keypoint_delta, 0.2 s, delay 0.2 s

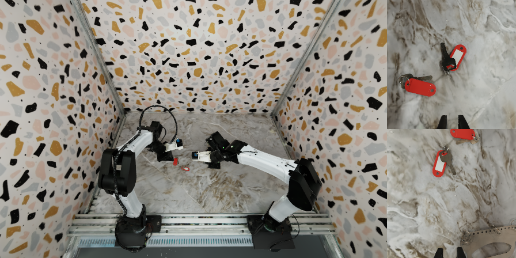R 81 744 410, -41 88 26, 1 -28 96, 12. L -98 772 437, 51 86 -4, 22 -18 -96, 11. Camera 874, 2 76 64, 100 -3 0

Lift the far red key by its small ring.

R452532472543503551527482550 L505534543510470439531475430
